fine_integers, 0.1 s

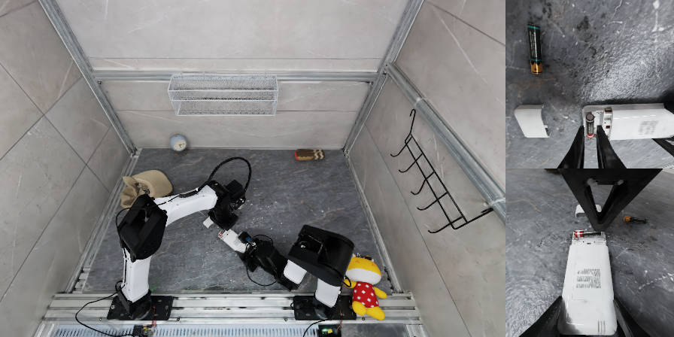R 202 -28 15, 56 66 -50, 77 -64 2, 53. L 281 44 45, 1 0 -100, -64 -77 -1, 14. Camera -127 -60 893, 64 -1 -77, 0 -100 1
20169,-2826,1457,-21800,-10380,-12657,5305,28061,4443,4476,-29551,10596,-181,1386

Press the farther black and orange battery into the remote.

19880,-3107,669,-22051,-10517,-12380,4086,28248,4363,4198,-29574,10620,117,1454
